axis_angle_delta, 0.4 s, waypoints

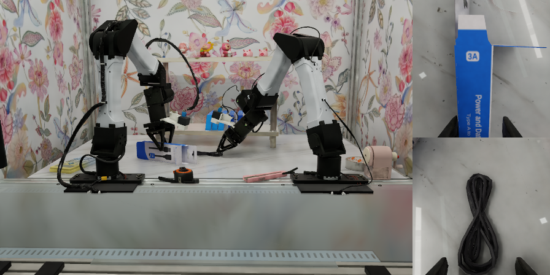R 331 -12 28, 13 69 -71, 98 -19 -1, 62. L 244 181 53, -8 -19 -98, -91 41 0, 41. Camera -1071 -17 333, 98 4 -19, 4 -100 -1

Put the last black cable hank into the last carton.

right position: 0.2 0.5 -1.3; rotation: -0.24 -0.45 -0.86 0.8; gripper: 6.2
left position: 0.3 -0.3 -0.7; rotation: 0.16 0.80 -0.57 0.3; gripper: 4.0
